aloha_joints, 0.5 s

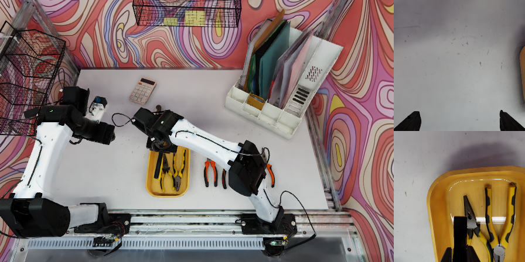R joints 59 120 113 -69 4 66, 249 86 135, 19 17 -97, -11 -98 -19, 14. L joints 0 76 75 -73 4 13, 272 293 188, 28 -7 -96, -22 -97 1, 75. Camera -110 -45 933, 47 0 -88, 0 -100 0
[0.006, 1.327, 1.306, -1.270, 0.064, 0.229, 0.82, 1.033, 2.101, 1.979, -1.213, 0.066, 1.147, 0.16]

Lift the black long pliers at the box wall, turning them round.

[0.006, 1.327, 1.306, -1.270, 0.064, 0.229, 0.84, 1.021, 1.922, 1.863, -0.924, -0.029, 0.395, 0.00]
